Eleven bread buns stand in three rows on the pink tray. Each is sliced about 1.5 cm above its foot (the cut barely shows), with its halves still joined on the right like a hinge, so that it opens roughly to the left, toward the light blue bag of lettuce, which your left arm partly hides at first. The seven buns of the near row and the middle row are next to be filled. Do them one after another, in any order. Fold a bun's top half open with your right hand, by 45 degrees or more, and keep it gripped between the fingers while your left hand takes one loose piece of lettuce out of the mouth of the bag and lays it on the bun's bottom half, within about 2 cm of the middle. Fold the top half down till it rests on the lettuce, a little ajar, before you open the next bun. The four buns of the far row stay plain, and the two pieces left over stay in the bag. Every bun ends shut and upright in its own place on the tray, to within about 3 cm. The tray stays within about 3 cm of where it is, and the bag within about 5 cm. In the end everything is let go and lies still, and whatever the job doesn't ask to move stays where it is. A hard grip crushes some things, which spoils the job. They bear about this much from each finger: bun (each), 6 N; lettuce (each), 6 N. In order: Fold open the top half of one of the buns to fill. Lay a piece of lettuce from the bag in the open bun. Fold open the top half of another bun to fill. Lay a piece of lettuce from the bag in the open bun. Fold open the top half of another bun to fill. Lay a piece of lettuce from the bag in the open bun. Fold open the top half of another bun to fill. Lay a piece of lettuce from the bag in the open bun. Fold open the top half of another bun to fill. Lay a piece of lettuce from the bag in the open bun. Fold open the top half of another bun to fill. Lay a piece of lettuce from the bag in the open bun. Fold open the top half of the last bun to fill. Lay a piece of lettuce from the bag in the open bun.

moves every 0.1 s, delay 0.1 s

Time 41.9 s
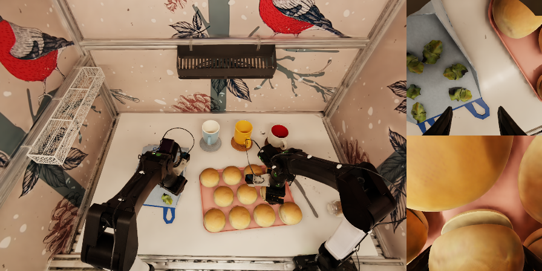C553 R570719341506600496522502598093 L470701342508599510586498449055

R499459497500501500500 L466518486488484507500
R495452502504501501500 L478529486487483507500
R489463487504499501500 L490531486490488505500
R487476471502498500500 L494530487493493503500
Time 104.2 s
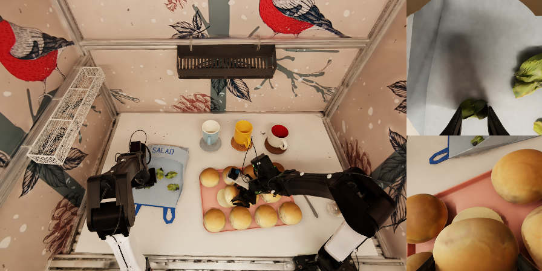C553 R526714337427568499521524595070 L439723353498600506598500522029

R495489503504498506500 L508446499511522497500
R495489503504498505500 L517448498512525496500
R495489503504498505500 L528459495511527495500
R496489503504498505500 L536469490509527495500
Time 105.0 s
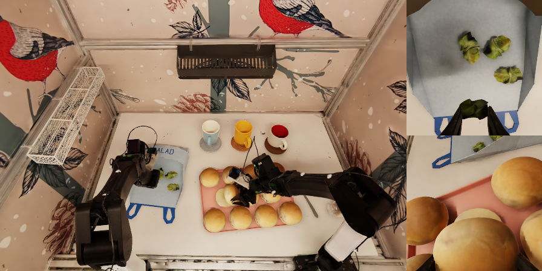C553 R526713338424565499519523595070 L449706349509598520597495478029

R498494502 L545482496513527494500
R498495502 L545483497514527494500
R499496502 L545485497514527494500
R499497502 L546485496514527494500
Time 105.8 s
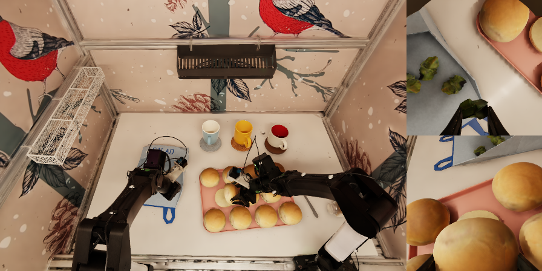C553 R526712338423564499518522596070 L474705343528593525573496432029

L547485497515527492500
L547485497515527492500
L545485497514527492500
L544484498514527492500
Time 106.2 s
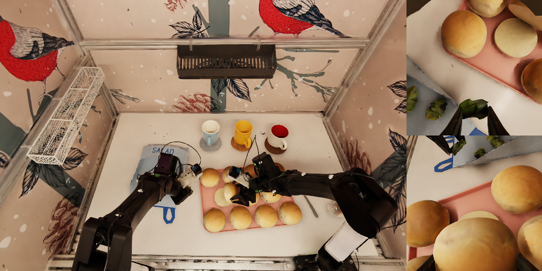C553 R525711338423564500518522596070 L486706340538589525553501416029

L540486499514527491500
L538490498513527492500
L534494497512528492500
L532495497511528493500
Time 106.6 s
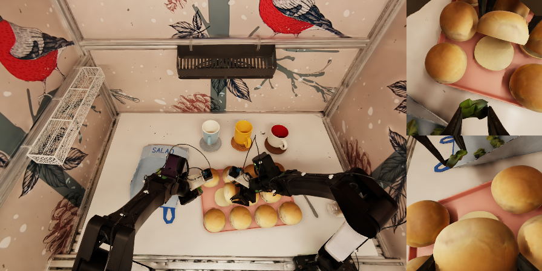C553 R525711338423564500518522596070 L496704340548585524532509406029

L524493498509521493500
L523492499509522493500
L523490501509522493500
L521490501508520493500
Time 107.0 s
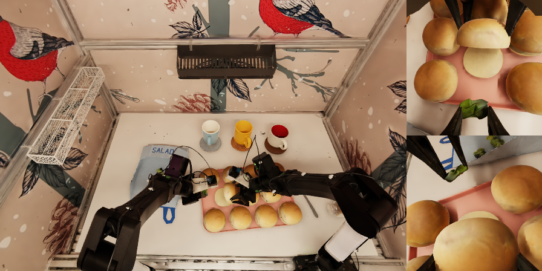C553 R525711338423564500518522596070 L500706339554582518512514402029

L521487503509520492500
L521485503510521492500
L520486504509520492500
L520487503507514493500
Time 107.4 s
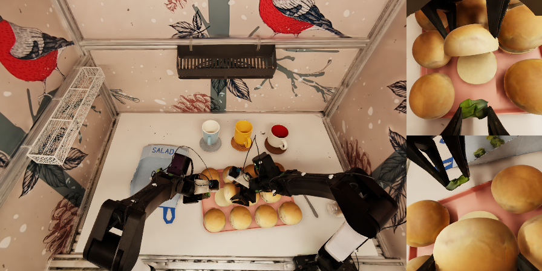C553 R525711338423564500518522596070 L504708339559580513496519402029

L519488502505509494500
L517487501503506494500
L515487502503505494500
L513486502502504495500
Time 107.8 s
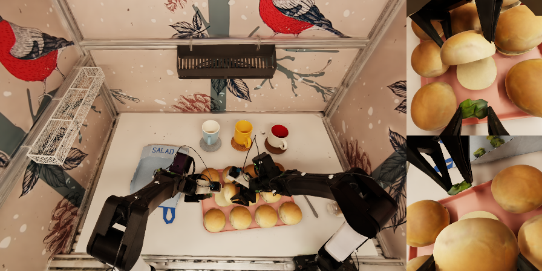C553 R525711338423564500518522596070 L506708339560579511489522403029

L512486502502503495500
L512486502502503495500
L512486502502503495500
L510487501502503495500
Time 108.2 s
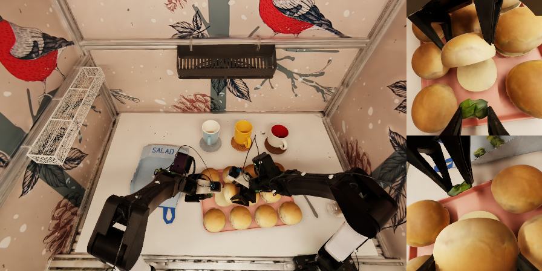C553 R525711338423564500518522596070 L507707340562578511488523403029

L506491501501502497500
L503495500
L501497500
hold
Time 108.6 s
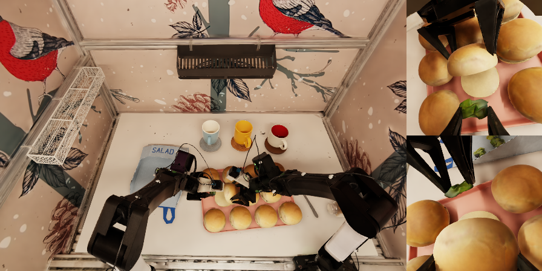C553 R525711338423564500518522596070 L509705340564576511487525404029

hold
hold
L506505502501499500500
L512510504
L517517505
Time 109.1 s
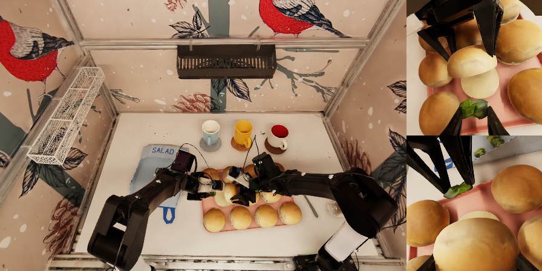C553 R525711338423564500518522596070 L510705340565575511486526404029

L517524505
L515528504499496501500
L514529504499496502500
L510527503499496502500
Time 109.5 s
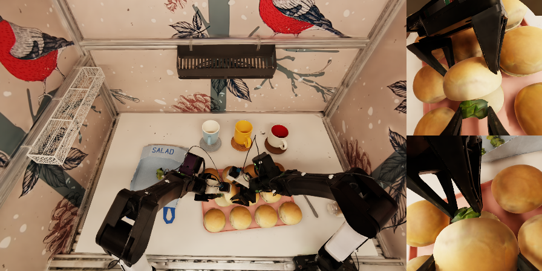C553 R525711338423564500518522596070 L517709340566574510484527405029

L507525502498496503500
L502517502499496502500
L499513502499496502500
L497511501499497502520
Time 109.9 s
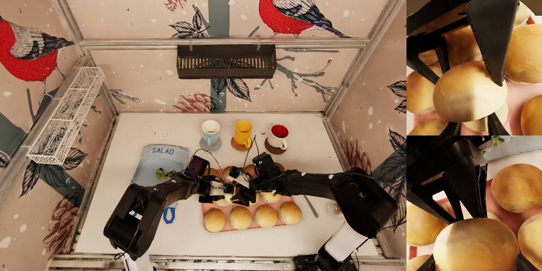C553 R525711338423564500518522596070 L520713340566575509484526405029

L497511500499497502520
L497511500499497502511
L497511500499497502500
L496511499499498502500
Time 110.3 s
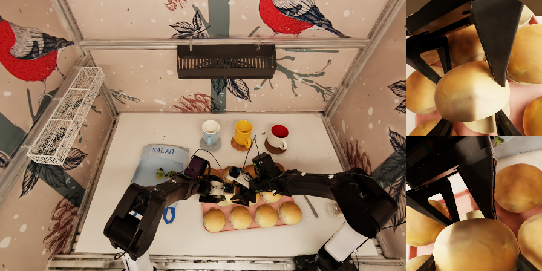C553 R525711338423564500518522596070 L520713341566574510485526405048

L496508499499498502500
L495503498499499502500
L494498497499500502500
L489492495
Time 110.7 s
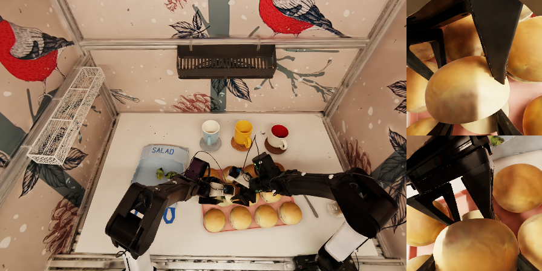C553 R525711338423564500518522596070 L519716341565576511486525404048

L484486493498501501500
L476478490498502502500
L468471489498502503500
L467464491500504506500
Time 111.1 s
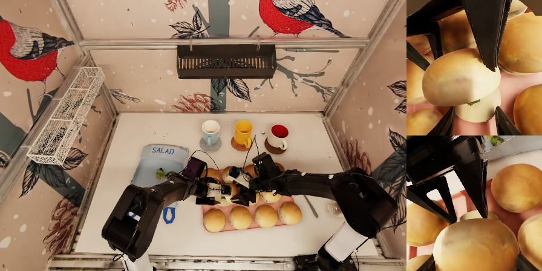C553 R525711338423564500518522596070 L515714339562578509486522403048

L470460493501507509500
L468463502502508512500
L462470507502508514500
L455480507500507516500
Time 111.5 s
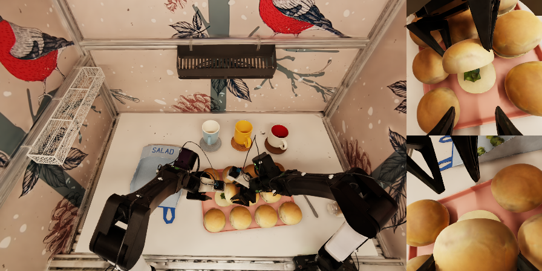C553 R525711338423564500518522596070 L507704341556582509482523404048

L453487505499508518500
L453493504497509519500
L452498504496509520500
L451500503496509520500
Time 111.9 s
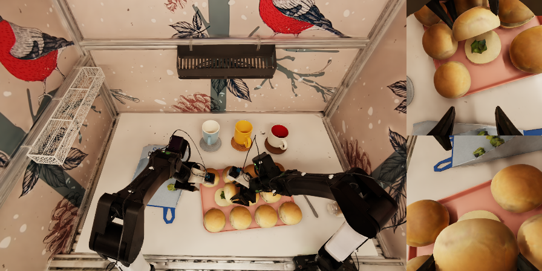C553 R525711338423564500518522596070 L495699347543590509474522406048

L450499503496509520500
R504505497499501495500 L451499504496510520500
R508510495497502490500 L451499505496510519500
R509512496497502484500 L452504504496509519500
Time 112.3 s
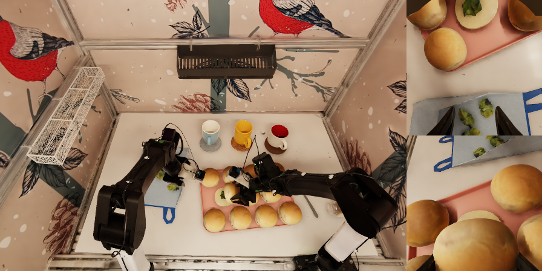C553 R526712338424565500519522596070 L481700352526596507466516407048

R509510496497502479500 L452508503496509520500
R506508496498501475500 L464519499496509520500
R507509495498501473500 L476527497496509520500
R509513494497501470500 L486528496497507514500
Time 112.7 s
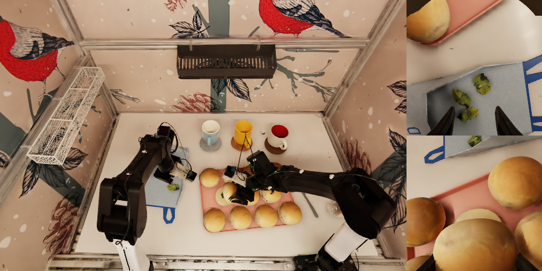C553 R525711339434575501523519596070 L470705355508600504458507409048

R512518493496501468500 L491527495497505509500
R514522492495501466500 L494521496498504505500
R517522491495502466500 L495515498499503502500
R518521491495502466500 L497508497499503501500
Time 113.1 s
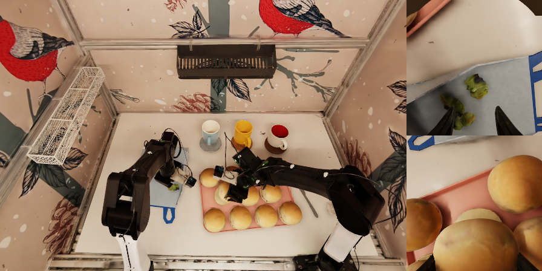C553 R522711340453588502525512596070 L468713354499600503455502411048

R518519491495502466500 L498504496498502501500
R517519492495502466500 L497501495498502501500
R517519492496502467500 L497501494497502501500
R515520492497502470500 L497501493497502501500
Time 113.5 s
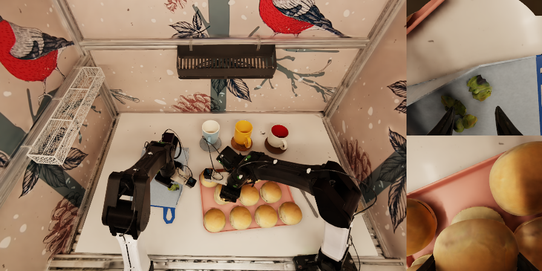C553 R520713340475597501527506596070 L467715355499600505455504411048

R514520493497501473500 L497501492496502501500
R514518493497501478500 L498501492496502501500
R514517493497501482500 L498501493497501501500
R517513493497501485500 L498501494
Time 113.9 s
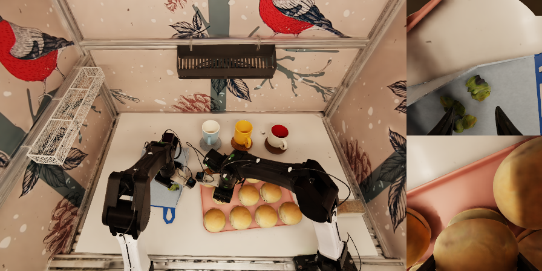C553 R518716340492600501528502596070 L467715355499600504454503411048

R517511493497501487500 L499500496
R516511492497501489500 L499500498
R515511493497501489500
R515511493497501489500
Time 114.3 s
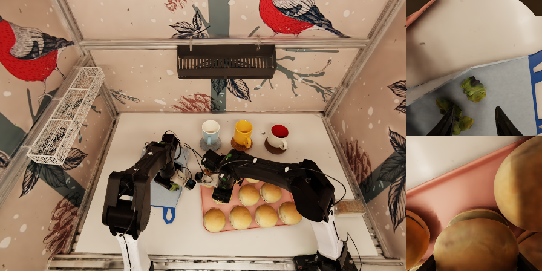C553 R518716340494600500528501596070 L467715353498600502453501412048

R515511493497501489500
R515509493497500490524
R513507493498500492524
R508504495498500495514
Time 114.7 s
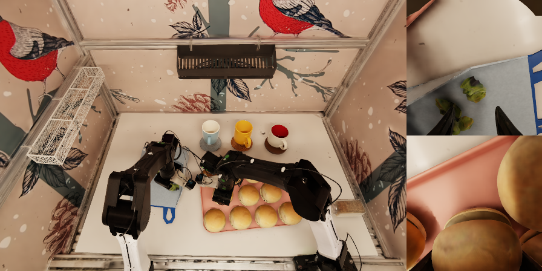C553 R520718339501600499529501596086 L467715353498600502453501412048

R502501498
R502498498499500499500
R503497497499500499500
R505484496498500498500
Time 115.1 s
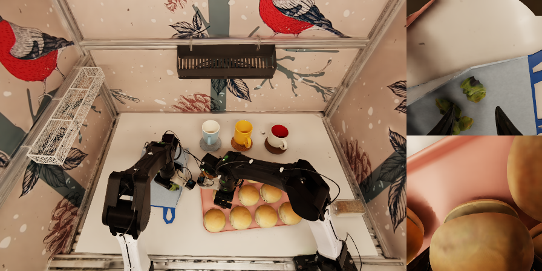C553 R523719338506600497529501596093 L467715353498600502453501412048

R506471495498500497500
R499459499500499500500
R493454501502499502500
R488463487502497502500
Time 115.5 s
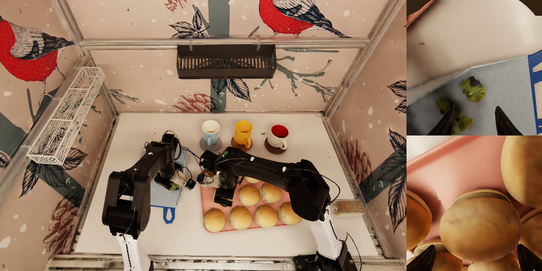C553 R522712338508600496529501596093 L467715353498600502453501412048

R485473473501496501500
R485485463500496499500
R483489463500497500500
R480491467501496502500 L504499501
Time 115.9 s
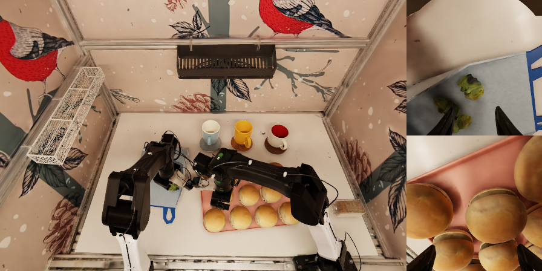C553 R519707331512599497525500597093 L466715353496600501452499412048

R480494475502497504500 L505499501
R486494487502500504500 L504499501
R488496491501501503500 L503499501
R489496492501500503500
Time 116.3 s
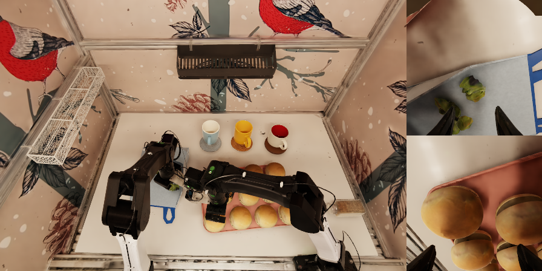C553 R515707322513599498521499598093 L467715353498600502453500411048

R490497491
R492500490500499501500
R493501492500499500500
R494501493
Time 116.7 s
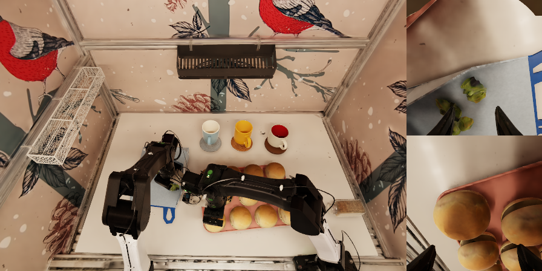C553 R512706319512599499520499598093 L467715353498600502453501411048

R495501495500499500500
R496501494500498500500
R495501494500498499500
R495501495
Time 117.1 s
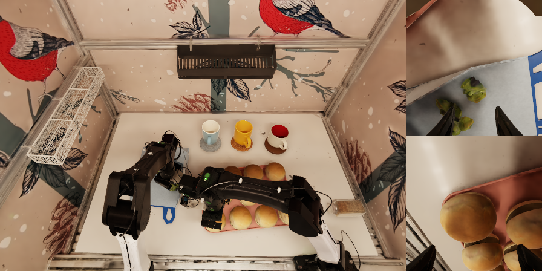C553 R511706317512599499518499598093 L467715353498600502453501411048

R496500497
hold
hold
hold
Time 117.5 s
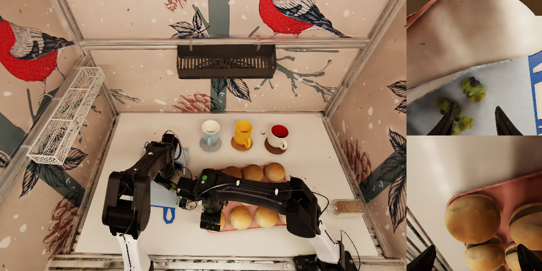C553 R510707315514599499517499599093 L467715353498600502453501411048

hold
R498510500500502501500 L499501501
R498520498500504501500 L500502502
R498530498500506501500 L500504503
R499535498500507500500 L500506503
R496531499500506501500 L500508503
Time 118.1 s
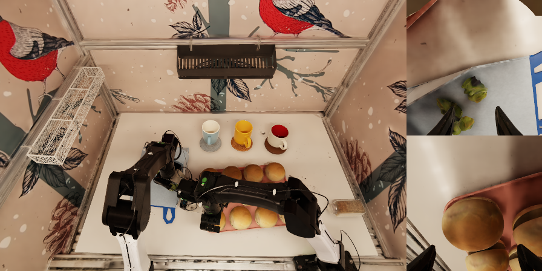C553 R511711315514599499521498598093 L467715354499600502453501411048

R495526500500505502500 L500510502
R495516500500503503500 L500512501
R497510500500502503500 L500514500
R498506499 L500515498
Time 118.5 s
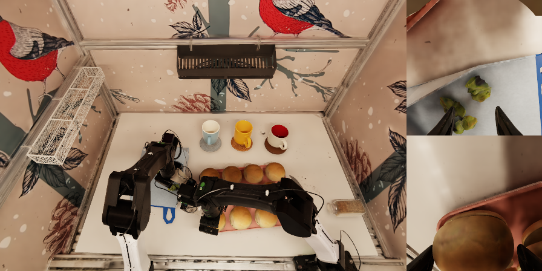C553 R510717315514599499525498597093 L467715355499600504453503412048

R499505499 L499516497497501501500
R499504499 L499516496497501501500
R500503498 L499517495496501501500
R500502499 L499517494496501501500
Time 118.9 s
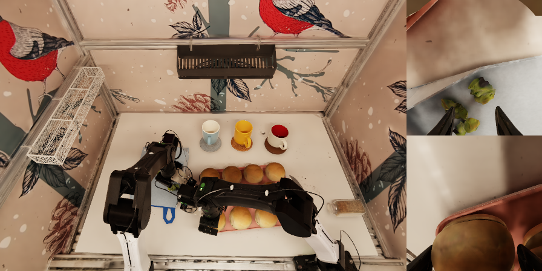C553 R510718315514599499526498597093 L468717356499600505453504412048

L499516493496501501500
R499499500499500501476 L499516493496501501500
R499498500499500501476 L499516493496500501500
R500498500499500500486 L499516493496501501500
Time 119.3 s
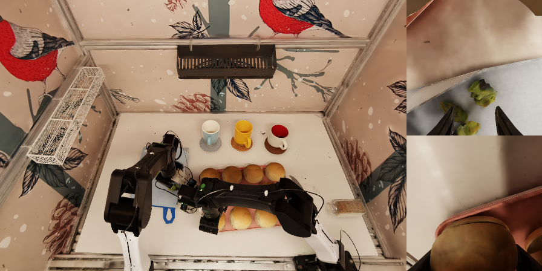C553 R510719315513599498526498597077 L468718357499600505453504412048

R500498500 L498515492496500501500
R500496500 L498514492496500501500
R500494500 L498514493496500501500
R495489501500500504500 L498514493496500501500
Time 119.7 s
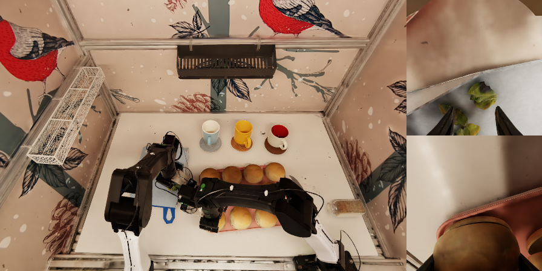C553 R509719315513599498526498597070 L468719356499600505453504412049

R489483502501499509500 L498514493496501501500
R487478502501499515500 L498514492496500501500
R485474503501499522500 L498515492496500501500
R488472503501498526500 L498515492496500501500
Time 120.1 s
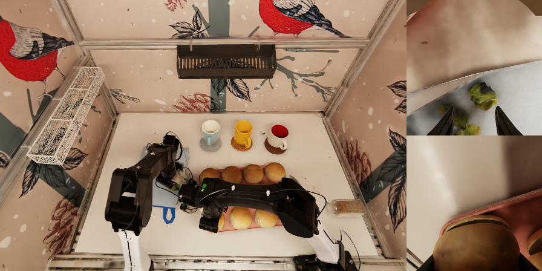C553 R509718314508600498526500597070 L468720357499600505453504412049

R488474505501498529500 L498514492496500501500
R488477506502498530500 L498513493496500501500
R487479505502498531500 L498513492496500501500
R484479505502498532500 L498513492496500501500
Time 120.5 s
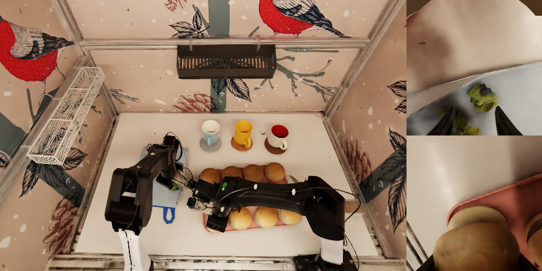C553 R511714314487599497526506596070 L468720357499600505453504412049

R483477506503498533500 L498513492496500501500
R482475507503497534500 L499511493497500501482
R481474507504497534500 L499506497498500500482
R480472508504497535500 L500502499500500500491
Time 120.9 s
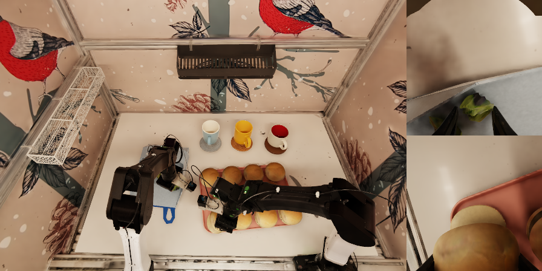C553 R514713313465593496525513596070 L467723355498600502453501412036

R479470508505497536500
R482473508505497536500
R484475508506497536500
R487481507506497532500 L500497501
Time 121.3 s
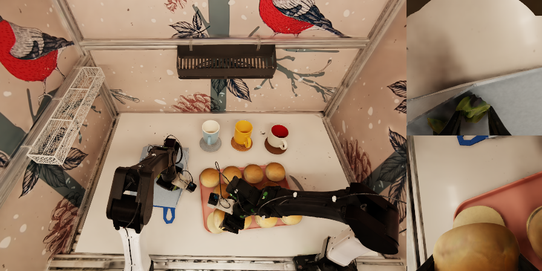C553 R516712313443582497522519596070 L467724354498600501453500412031

R490484506505498528500 L500494501
R490486505505498521500 L500487501
R491488505504498516500 L500482501
R492490504503499511500 L500478501
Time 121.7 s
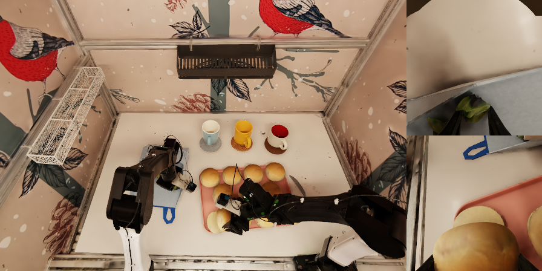C553 R517713313429570497518522596070 L467724354498600501453500412031

R493492504502499508500 L500477502
R494492504502499507500 L500475502
R494492504502499506500 L500475502
R494493503502499505500 L500473502
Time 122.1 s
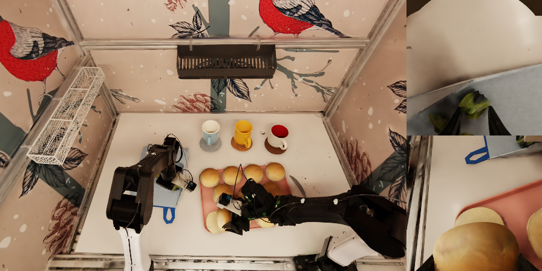C553 R517713313426567497517522596070 L467722354498600500453499412031

R494493503502499505500 L500472502
R494494503502500505500 L500471502
R495494503502500504500 L500474502
R495495503502500503500 L500477502
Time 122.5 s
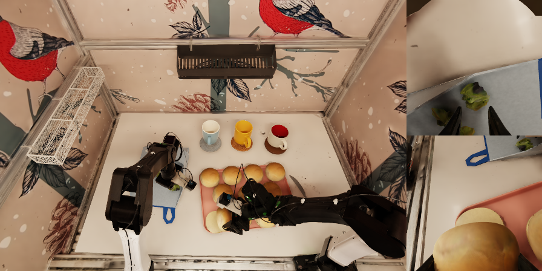C553 R516712314425566498516522596070 L467719354498600500453499412031

R496496502 L500480502
R497497502 L500481502
R498497501 L500481502
R499498501 L500484503
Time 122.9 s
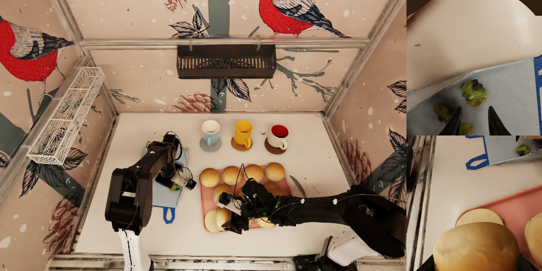C553 R515711314423564498516521597070 L467717354498600500453499412031

L500490501
L500498500
L500502499
L500502499
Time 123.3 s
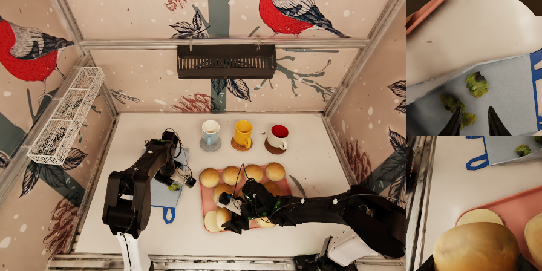C553 R515711314423564498515521597070 L467713355498600502453501412031

hold
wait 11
L500509498500501500519
L501518495499501500519
L501524495499500500510
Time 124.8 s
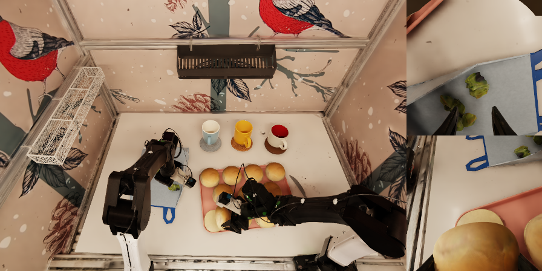C553 R515711314423564499515521597070 L467714354498600502453501412045

L501525498
L501522501
L501520502
L501515501
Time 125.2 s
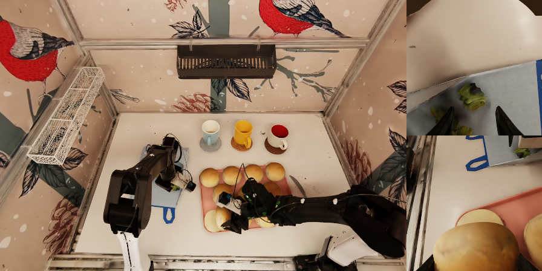C553 R515711314423564499515521597070 L467720353498600502453501412050

L501512501
L501510499
L501509498
L501509497
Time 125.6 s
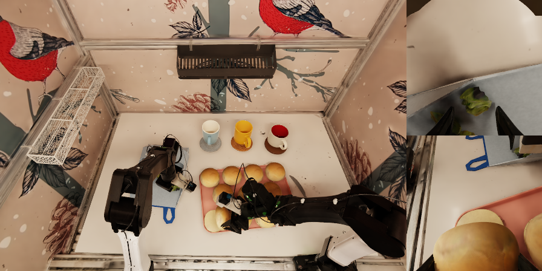C553 R515711314423564499515521597070 L467722354499600503453502412050

L501509497
L501508496
L500507496
L500504498499500500480
